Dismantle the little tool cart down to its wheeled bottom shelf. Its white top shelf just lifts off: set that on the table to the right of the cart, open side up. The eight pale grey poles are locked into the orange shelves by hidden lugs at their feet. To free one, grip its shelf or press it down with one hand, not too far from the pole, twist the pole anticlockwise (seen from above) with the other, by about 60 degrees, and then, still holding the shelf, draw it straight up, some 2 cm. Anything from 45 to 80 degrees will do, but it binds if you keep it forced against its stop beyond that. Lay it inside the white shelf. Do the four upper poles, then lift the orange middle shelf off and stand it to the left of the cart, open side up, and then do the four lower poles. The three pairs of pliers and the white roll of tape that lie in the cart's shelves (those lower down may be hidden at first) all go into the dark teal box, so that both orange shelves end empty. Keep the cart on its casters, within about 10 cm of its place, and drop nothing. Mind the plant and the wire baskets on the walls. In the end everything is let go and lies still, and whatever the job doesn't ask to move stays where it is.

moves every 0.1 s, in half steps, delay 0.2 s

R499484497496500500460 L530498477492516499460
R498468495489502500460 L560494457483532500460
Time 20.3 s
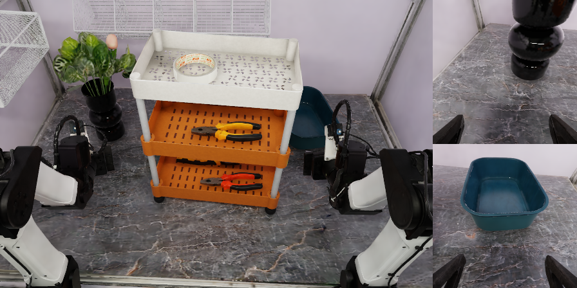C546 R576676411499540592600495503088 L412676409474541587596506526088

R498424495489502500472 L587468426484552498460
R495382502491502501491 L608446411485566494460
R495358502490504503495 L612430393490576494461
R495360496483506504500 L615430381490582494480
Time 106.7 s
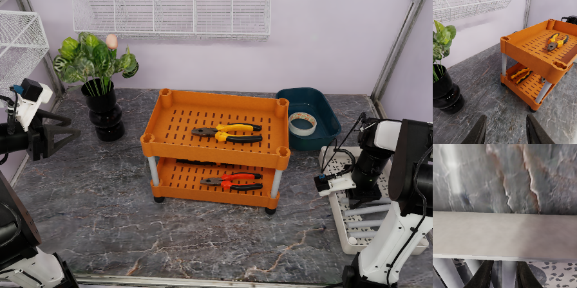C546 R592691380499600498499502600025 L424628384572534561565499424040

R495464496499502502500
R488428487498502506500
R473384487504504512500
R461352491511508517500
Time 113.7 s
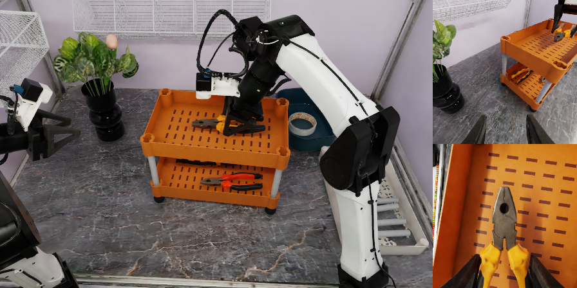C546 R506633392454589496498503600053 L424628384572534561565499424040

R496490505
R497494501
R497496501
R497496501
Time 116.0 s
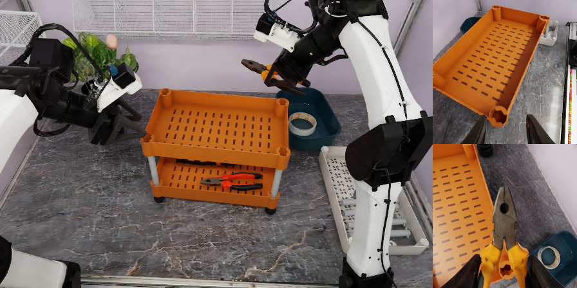C546 R538614419447575539551492585053 L470619376576562522525504403040

R594602639483566521490 L620540495495538528500
R582624631478568517490 L606554498500534522500
R577628622477568515490 L595554503503532514500
R564634611479566511490 L571556506505524508500
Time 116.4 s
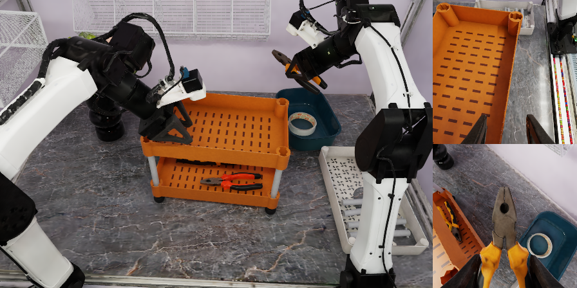C546 R553629437452575546576509565053 L493625374568573500500500400040

R557638602477564508490 L552556509507518505500
R550640588479558505490 L527544508509510499500
R546638580482552502490 L511542504507504498500
R541626565487544499490 L504542500502502501500
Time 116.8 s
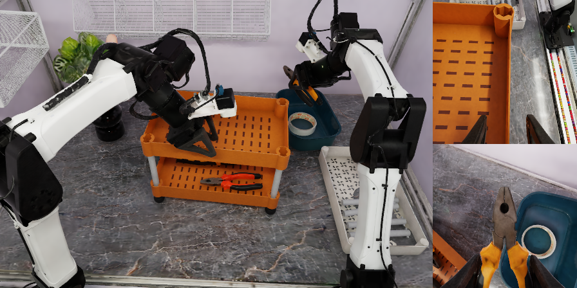C546 R560655452462581545591524535053 L501635374564576492490498401040

R537616555490538498490 L503532497502502501500
R528602543497528497490 L503514499
R523592535501518496490 L504508500
R518580520502510494490 L504502500505502498500
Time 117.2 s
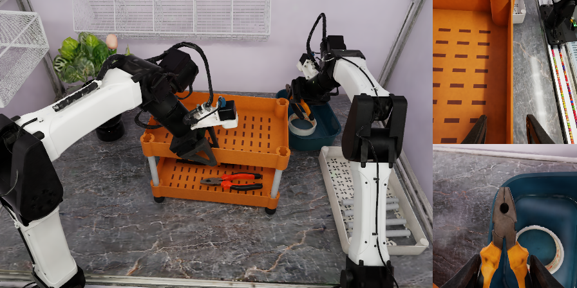C546 R562671457466584543594528519053 L501640374563577490490495401040

R516568513503504493490 L503500499505502498500
R516552508503504493490
R517542507501504492490 L503500497
R516530508503504493490
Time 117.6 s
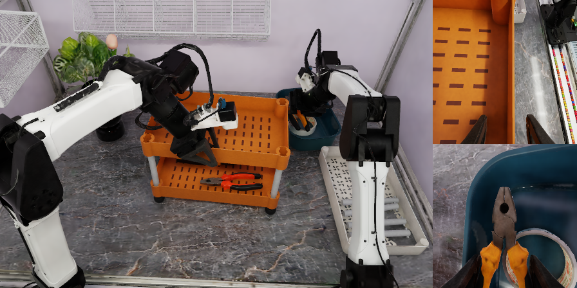C546 R563681457467585542594529517053 L501641374563577490490496401040

R516522508503504493490 L501494498
R517520507503504493514 L501494498
R517520507501504492511 L501494496
R516520504501504492509 L501498498
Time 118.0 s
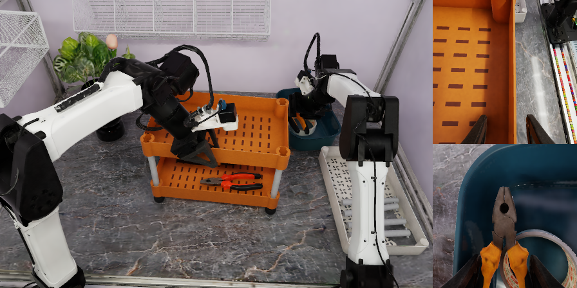C546 R563683458467584542594529517053 L501641374563577491489497401040

R515522499498504493500
R515524495497504492500
R514524492494504493500
R511518494496502494500
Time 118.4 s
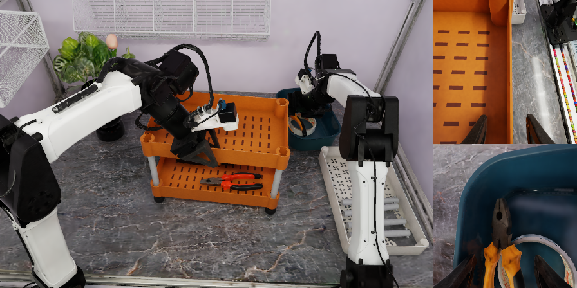C546 R563683459468583544595528517063 L502640374564577491489498401040

R506512496
R504512495
R501508496
R499506497
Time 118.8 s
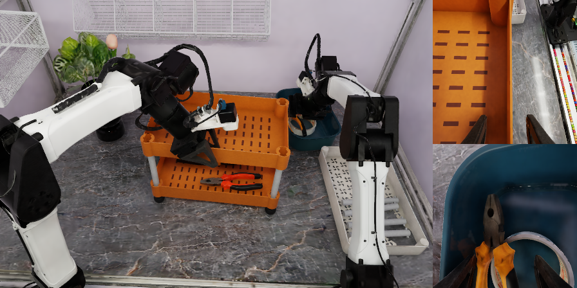C546 R565684458470585544595525515063 L502640374564577491489498401040

R498504499
R498504499
R498504499
hold
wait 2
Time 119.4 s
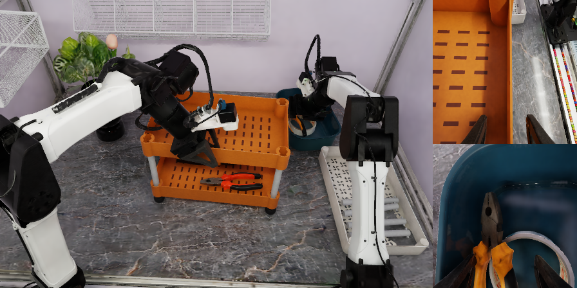C546 R565685458470585544596525515063 L502640374564577491489498401040

R498462495 L500502500499500502460
R497424490500496500500 L500502500501500503460
R497406486504492500500 L497492497499500504483
R496400483511486500500 L495482490494498504500
R497398437515478499500 L495466490494498504500
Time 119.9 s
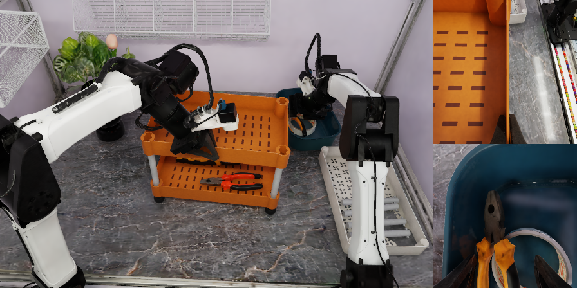C546 R565680458470586542595525517063 L501640374563577492488499401002

R500376401523472500500 L497452492494498504500
R498364366528466500500 L500452500499498502499
R497356370539462500500 L504454506503498497499
R490384365541454499500 L505462508506498496499
